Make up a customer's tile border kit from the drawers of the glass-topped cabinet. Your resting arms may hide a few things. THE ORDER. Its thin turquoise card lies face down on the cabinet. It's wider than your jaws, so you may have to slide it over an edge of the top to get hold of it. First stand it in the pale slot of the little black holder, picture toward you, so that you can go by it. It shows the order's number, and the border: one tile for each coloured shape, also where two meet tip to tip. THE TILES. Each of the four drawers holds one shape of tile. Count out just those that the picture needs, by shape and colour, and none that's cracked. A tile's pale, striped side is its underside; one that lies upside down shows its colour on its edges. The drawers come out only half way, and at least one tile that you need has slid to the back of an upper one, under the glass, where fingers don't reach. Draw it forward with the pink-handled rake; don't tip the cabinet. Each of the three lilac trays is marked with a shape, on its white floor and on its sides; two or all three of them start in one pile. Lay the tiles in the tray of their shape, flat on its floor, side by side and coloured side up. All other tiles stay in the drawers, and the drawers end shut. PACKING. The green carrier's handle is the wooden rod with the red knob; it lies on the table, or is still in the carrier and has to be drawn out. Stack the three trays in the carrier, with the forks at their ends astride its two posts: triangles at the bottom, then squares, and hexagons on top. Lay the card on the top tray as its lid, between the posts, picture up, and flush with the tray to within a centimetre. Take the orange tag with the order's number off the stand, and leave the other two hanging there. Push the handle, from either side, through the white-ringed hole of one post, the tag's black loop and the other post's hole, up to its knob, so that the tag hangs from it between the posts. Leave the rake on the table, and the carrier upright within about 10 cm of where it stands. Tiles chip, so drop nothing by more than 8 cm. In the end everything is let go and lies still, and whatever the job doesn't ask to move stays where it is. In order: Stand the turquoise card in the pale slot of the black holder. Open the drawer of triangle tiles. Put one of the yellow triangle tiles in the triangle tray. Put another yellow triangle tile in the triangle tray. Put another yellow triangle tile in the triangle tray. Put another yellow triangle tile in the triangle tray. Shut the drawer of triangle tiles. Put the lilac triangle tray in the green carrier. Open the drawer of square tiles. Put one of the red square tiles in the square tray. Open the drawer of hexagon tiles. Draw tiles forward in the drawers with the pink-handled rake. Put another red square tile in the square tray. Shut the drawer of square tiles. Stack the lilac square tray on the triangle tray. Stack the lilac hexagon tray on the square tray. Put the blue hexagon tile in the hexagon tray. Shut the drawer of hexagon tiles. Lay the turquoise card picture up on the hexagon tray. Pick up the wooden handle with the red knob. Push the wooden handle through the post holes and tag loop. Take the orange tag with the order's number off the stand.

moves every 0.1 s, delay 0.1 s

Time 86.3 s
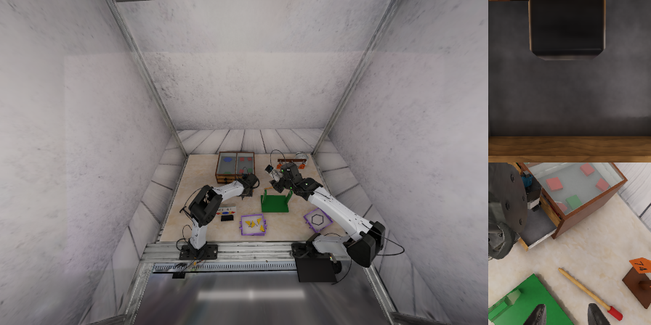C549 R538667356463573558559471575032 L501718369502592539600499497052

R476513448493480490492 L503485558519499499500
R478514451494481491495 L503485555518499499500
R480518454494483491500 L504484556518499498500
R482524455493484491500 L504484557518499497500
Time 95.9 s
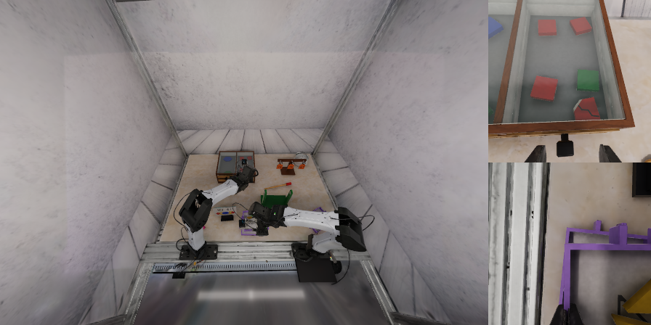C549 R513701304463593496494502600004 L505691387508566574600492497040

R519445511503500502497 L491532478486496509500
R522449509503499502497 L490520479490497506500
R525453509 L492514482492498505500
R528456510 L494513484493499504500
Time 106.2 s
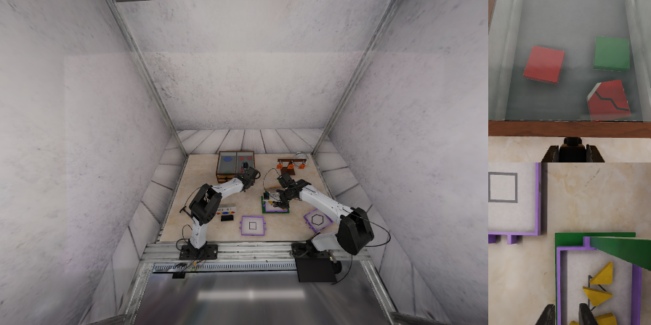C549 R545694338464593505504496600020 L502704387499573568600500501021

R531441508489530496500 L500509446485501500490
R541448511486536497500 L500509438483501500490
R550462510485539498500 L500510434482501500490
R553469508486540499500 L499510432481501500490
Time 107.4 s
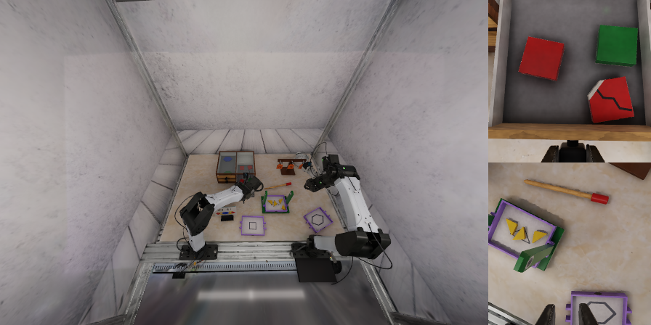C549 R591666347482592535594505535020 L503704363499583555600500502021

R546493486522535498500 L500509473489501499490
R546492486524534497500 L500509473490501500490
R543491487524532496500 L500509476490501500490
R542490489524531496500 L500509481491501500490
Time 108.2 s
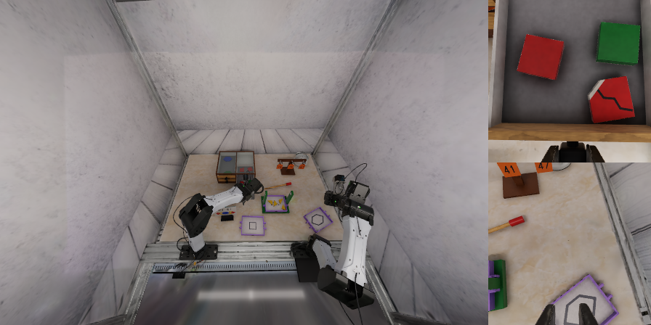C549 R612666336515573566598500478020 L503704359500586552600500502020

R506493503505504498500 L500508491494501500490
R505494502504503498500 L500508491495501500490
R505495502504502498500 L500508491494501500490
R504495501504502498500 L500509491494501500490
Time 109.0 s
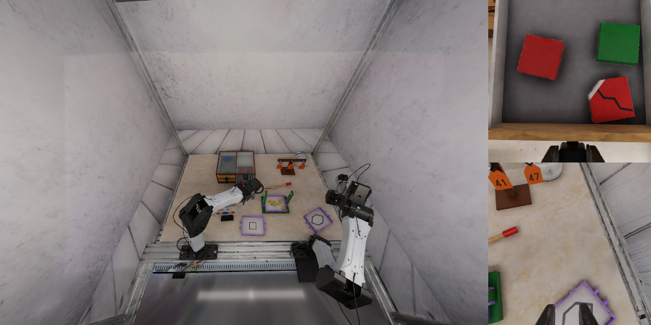C549 R614665337518571568597499474020 L503704359500586552600500502020

L500508491495501500490
L500508491494501500490
L500508491494501500490
L500508491495501500490
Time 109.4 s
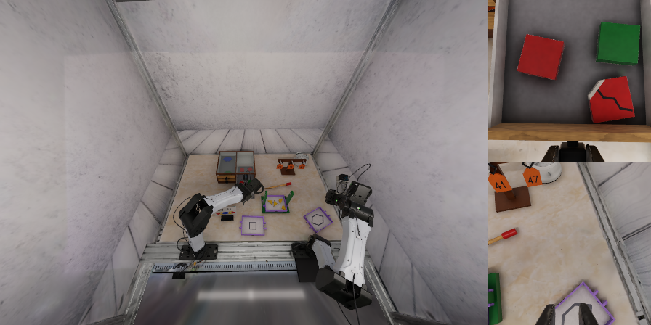C549 R614664336519571568597499474020 L503704359500586552600500502020

L500508491495501500490
L500509491494501500490
L500508491494501500490
L500508491494501500490
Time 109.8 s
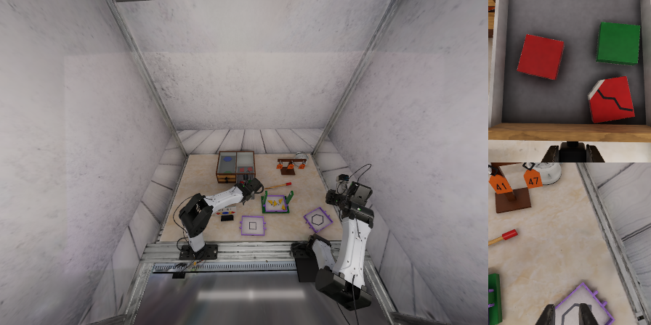C549 R614664336519570569597499474020 L503704359500586552600500502020

L500509491494501500519
L500508491495501500519
L499507494496501501513
L497499507503500502500
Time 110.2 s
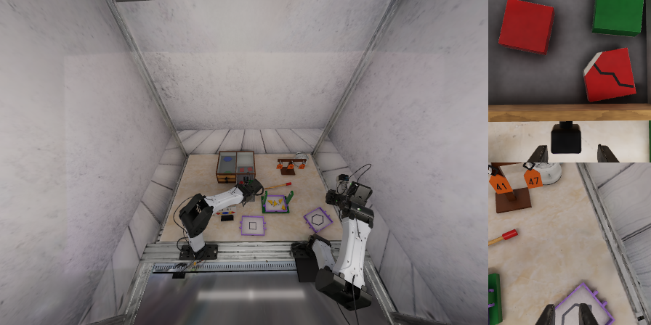C549 R614664336519570569597499474020 L504707352502591542600498499038

L496495513506499502500
L497495513506499502500
L498486510506499502500
L498478507505499501500
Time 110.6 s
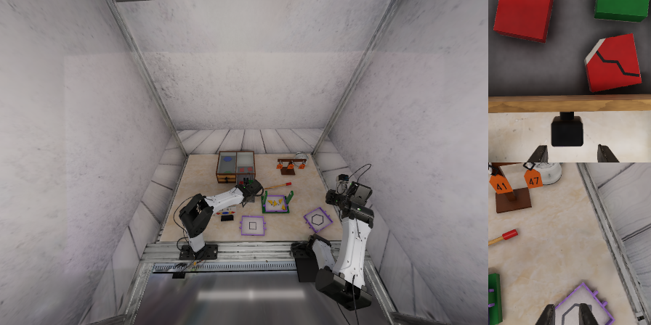C549 R614664336519570569597499474020 L503707353501590543600499500038

L494466504504502500500
L489455502503504498500
L478451517497509498500
L472451533492514497500
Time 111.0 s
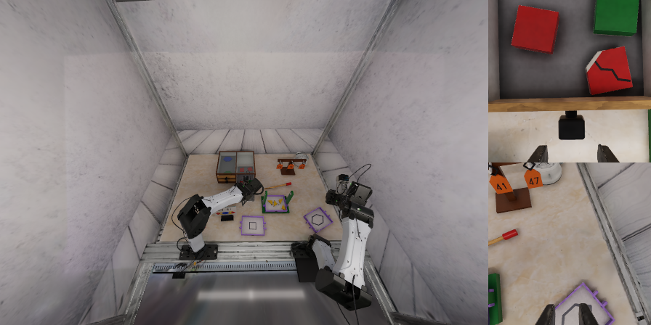C549 R614664336519570569597499474020 L499697357503591542600498497038

L480468549485516500505
L492491551479519505505
L504513534478519507500
L504521515480517507500
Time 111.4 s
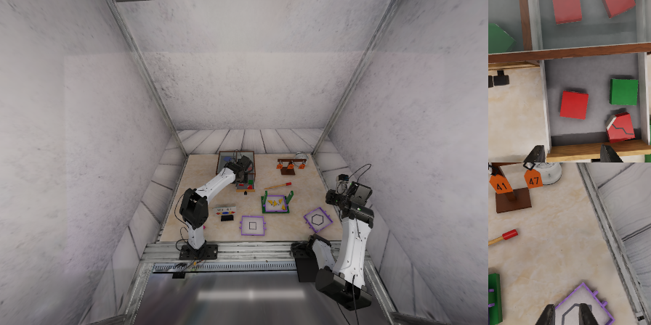C549 R614664336519570569597499474020 L496691378506594533599497490042

L499511493485512505500
L499497491492508502500
L500493493496505500500
L500495495498503499500
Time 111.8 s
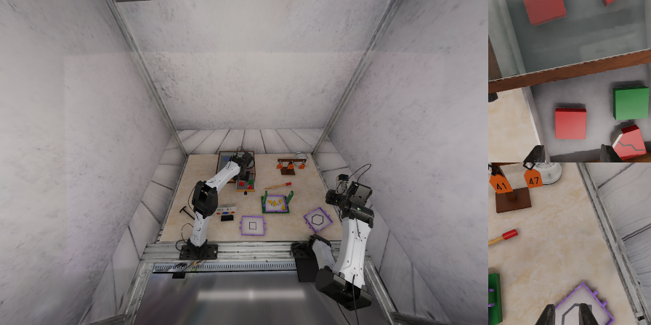C549 R614664336519570569597499474020 L496695377504598521598500481042

L501495497499502499500
L501495499
L501495499
L501496500
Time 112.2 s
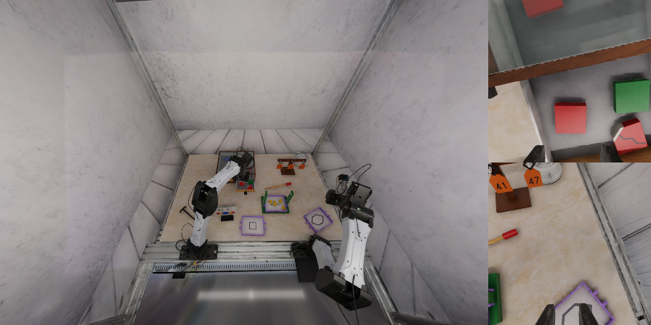C549 R614664336519570568597499474020 L496695376504598520598500479042

L500497501
L500497501
L500497501
L499498501
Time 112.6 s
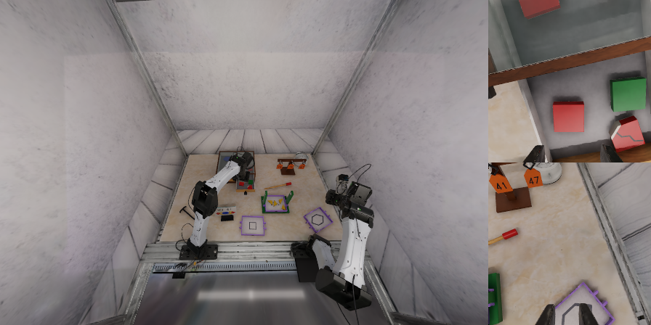C549 R614664336519570568597499474020 L497694376505598520598499479042

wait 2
L500503501
L500508501
L500516502
L500524501
L500524502
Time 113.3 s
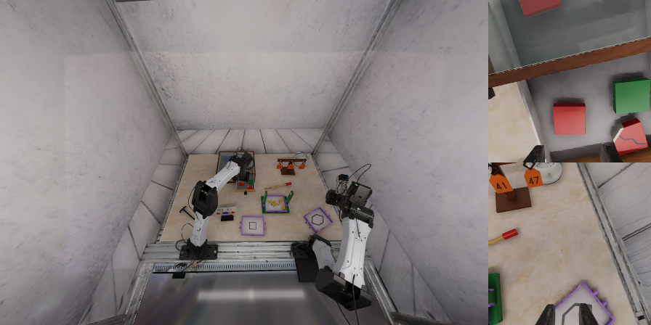C549 R614664336519570568597499474020 L496697375504598519598500479042

L501520503
L502517504
L502516503
L501514502
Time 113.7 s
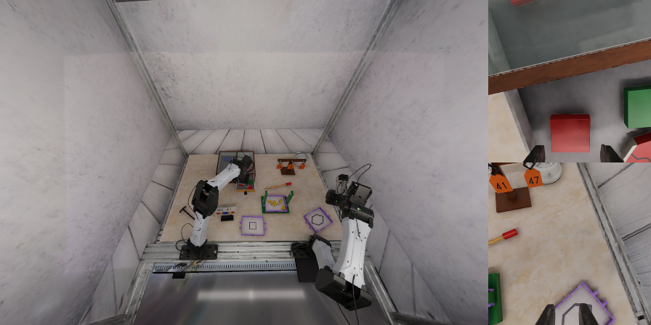C549 R614664336519570568597499474020 L496703376504598519598500479042

L501511502
L500508502
L500507501
L499507500
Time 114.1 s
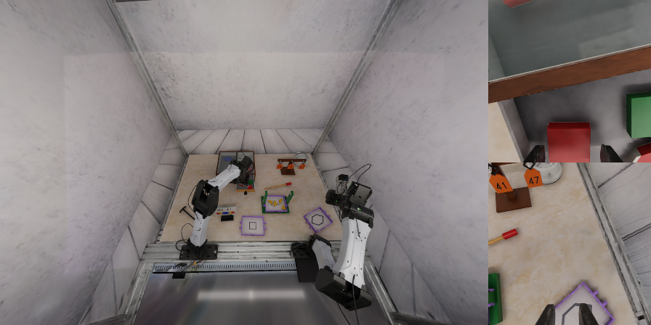C549 R614664336519570568597499474020 L496704376505598520598499479042

L499507499
L499507499
L499505499
L500503500500500500480
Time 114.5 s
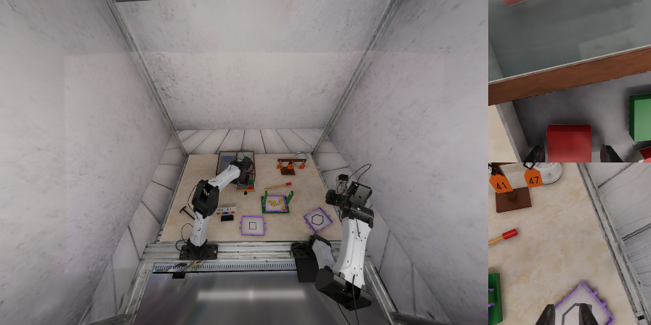C549 R614664336519570568597499474020 L496705376505598520598499479038

L500502500500500500479
L500502500499500500489
L500501500499500500491
L500501500499500500491
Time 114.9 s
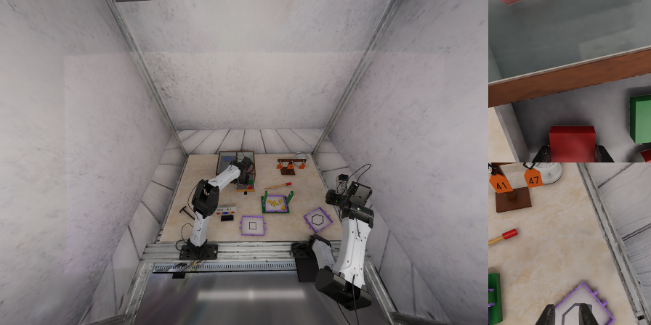C549 R614664336519570568597499474020 L496705376505598520598499479032

L500501500500500500491
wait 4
L500494499
L499487498
L500474491502500498490
L501460485504500496490
L504450467508501492490
L507444450512501489490
L513457435511502489490
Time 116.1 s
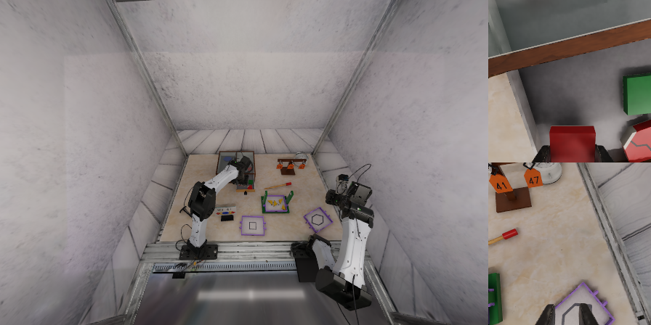C549 R614664336519570568597499474020 L494697368508597522598497478032

L522471434511502490490
L526492438507501493490
L526507441503499497490
L525516445502497499490
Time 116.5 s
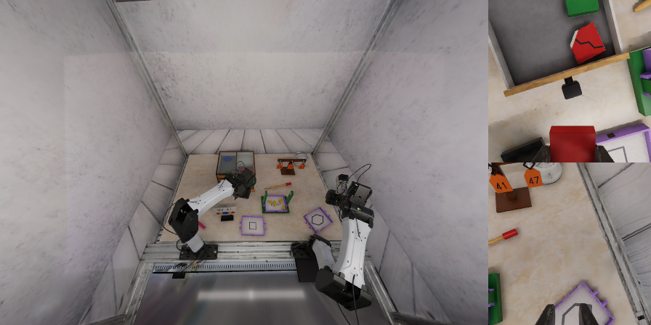C549 R614664336519570568597499474020 L502693344515596525595493470032

L524519447501496499490
L523522449501495500490
L524524452502495499490
L527527458500494501490
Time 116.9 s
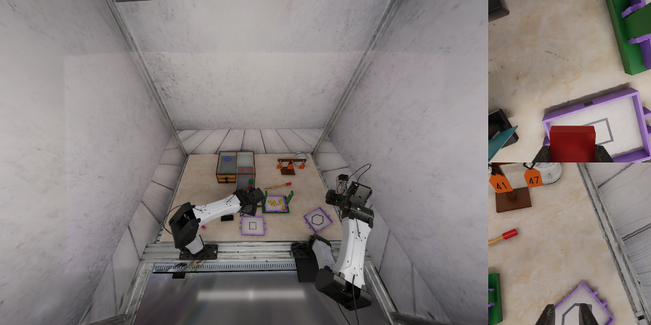C549 R614664336519570568597499474020 L509703324513597521594495467032

L528533463498494504490
L523530477498493505490
L519520486499494504490
L514503496501494500490
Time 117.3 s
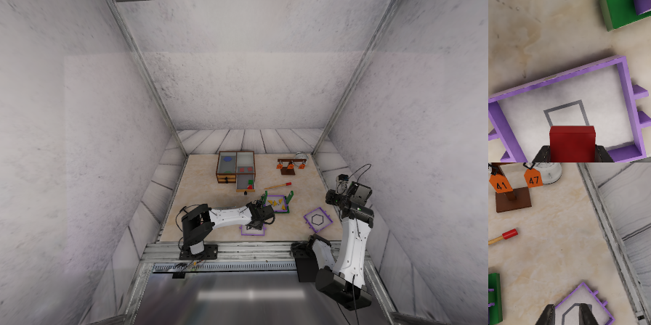C549 R614664336519570568597499474020 L515715313505599516595500469032

L511494501502495498490
L507493501503497498490
L505494500502498499490
L504495500
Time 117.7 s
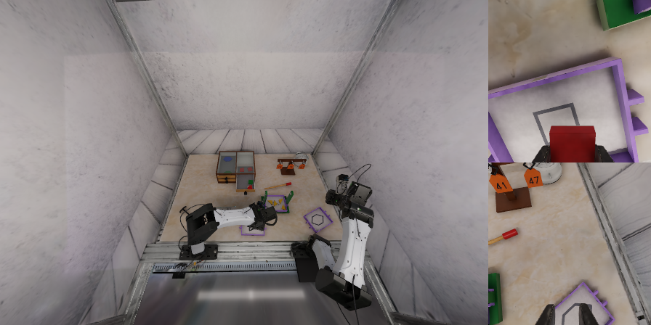C549 R614664336519570568597499474020 L517715313506598516596499472032

L504495500
L503496500
L501497501
L499498501
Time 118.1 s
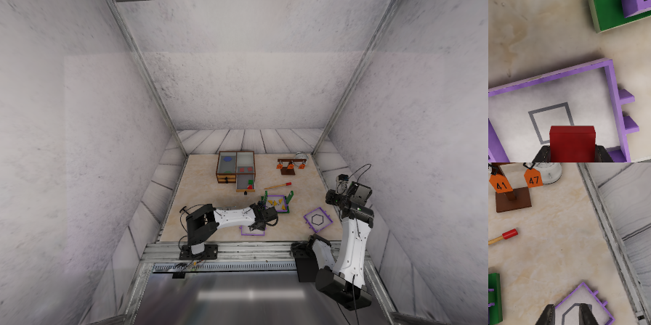C549 R614664336519570568597499474020 L519714313507598518596498473032

L498500501
L498500500
hold
hold
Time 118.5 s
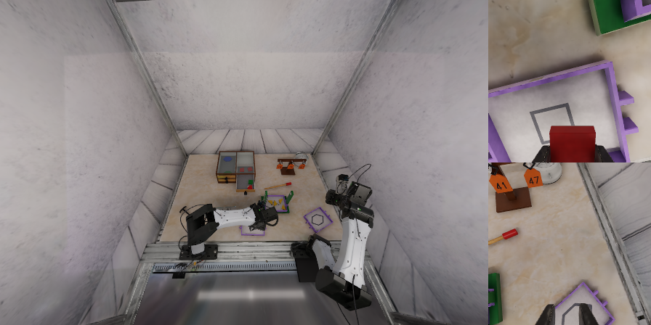C549 R614664336519570568597499474020 L518714313506598518596499473032

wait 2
L501506499
L502511499
L503517499500501500490
L504522499
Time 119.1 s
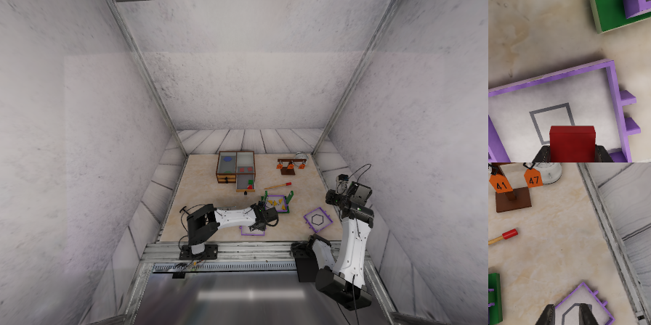C549 R614664336519570568597499474020 L519715313506598518596500473032

L502524499
L501523499
L501517500
L501511500
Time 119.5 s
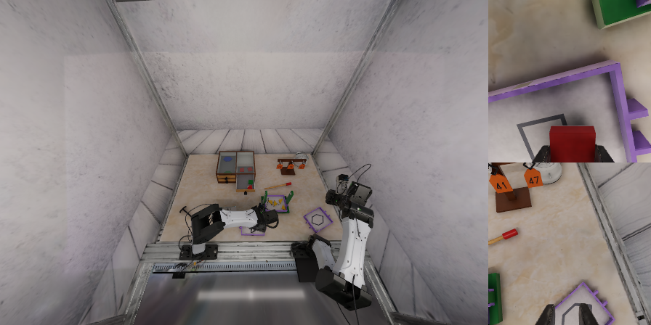C549 R614664336519570568597499474020 L519721313505598518596500472032

L500507500
L499506500
L497506499
L497506499
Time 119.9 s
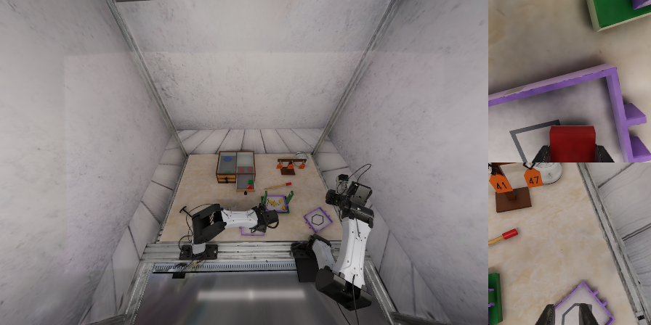C549 R614664336519570568597499474020 L520722313506598518596499472032

L496506499
L497504499
L499502500500500500514
L501501500500500500512
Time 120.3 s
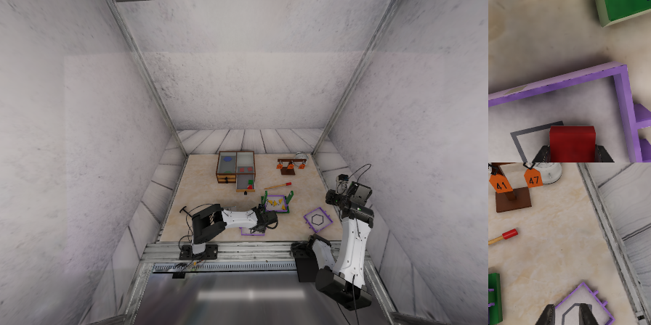C549 R614664336519570568597499474020 L519723313506598518596500472034

L500500500500501500508
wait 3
L499492500
L499484500
L493467508504500498500
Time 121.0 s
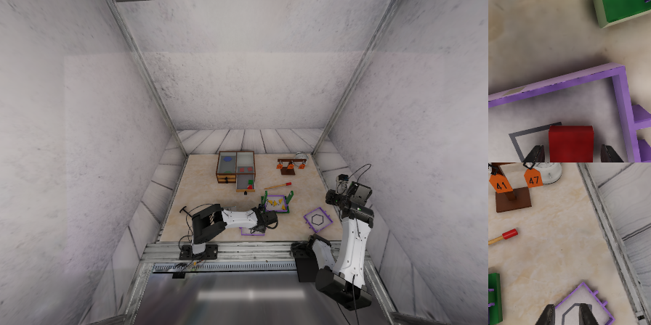C549 R614664336519570568597499474020 L519723312505598518596500472043

L488450517507499494500
L482436531511498491500
L475431542513497490500
L468440551512496495500
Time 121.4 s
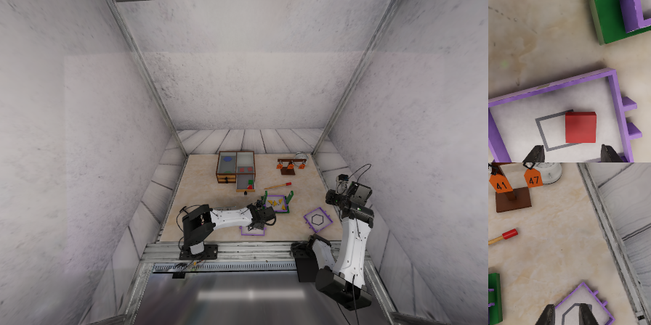C549 R614664336519570568597499474021 L516708319513596526596494474043

L466449554510496499500
L465458557509496501500
L465461559510497500500
L460467559510496500500
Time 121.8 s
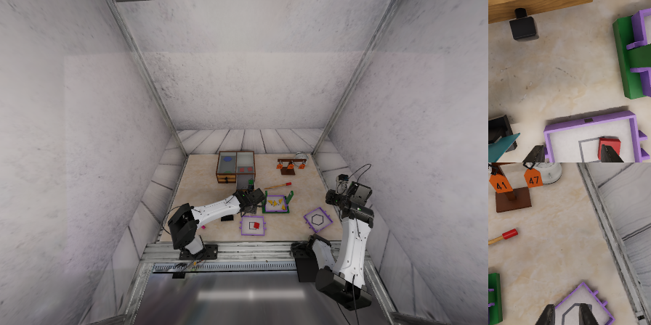C549 R614664336519570568597499474021 L504697337510593535598496483043

L458472559511496499500
L457478559511496499500
L457483560512496498500
L459490561513497498500
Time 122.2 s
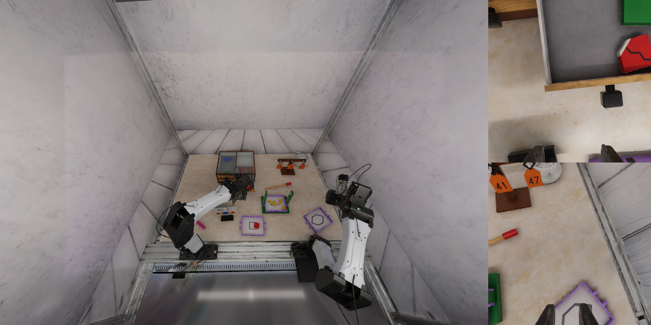C549 R614664336519570568597499474021 L488694355504591541600499493043

L460497561514497498500
L465506559513498499500
L469512559512499499500
L480511548511500499500
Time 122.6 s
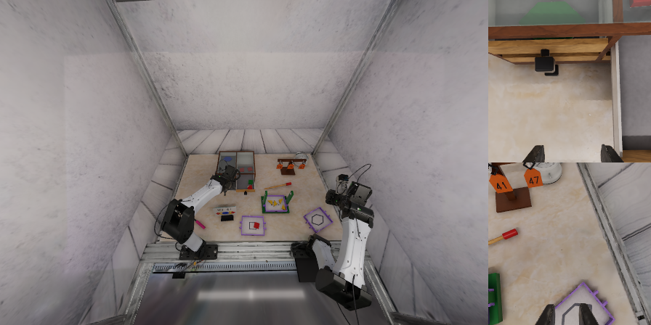C549 R614664336519570568597499474021 L472697372499587550600501501043

L488505538510502498500
L499496525508503497500
L504492517507503497500
L505492511505503497500
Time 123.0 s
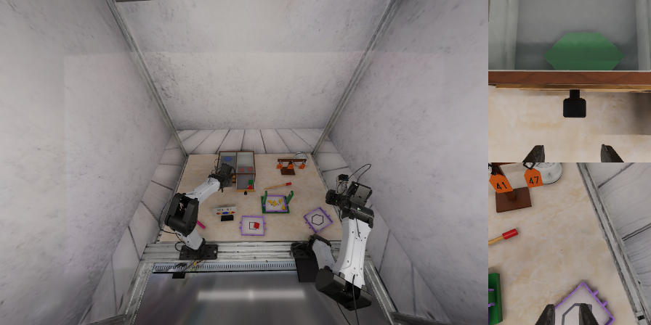C549 R614664336519570568597499474021 L468701379498584554600502502043

L504493509504502497500
L504494508503502497500
L504494507503502497500
L503495506503502497500
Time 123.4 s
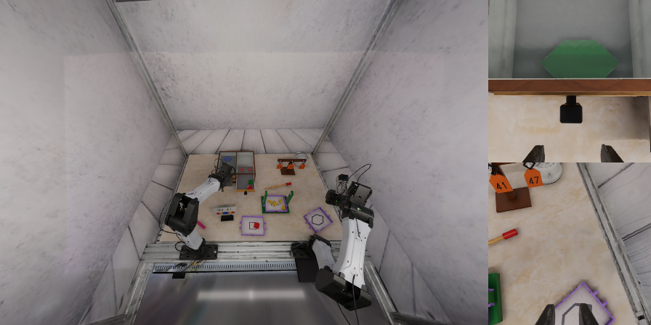C549 R614664336519570568597499474021 L469700380499583555600501501043

L502495505502501498500
L501496503
L501497501
L500498501
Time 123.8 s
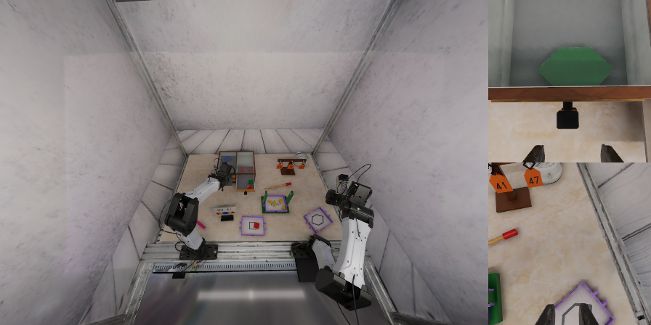C549 R614664336519570568597499474021 L469700381501583556600499500043

L500498501
L500498501
L500498501
L500498501
L500498501
L500498501
L500498501
L500498501
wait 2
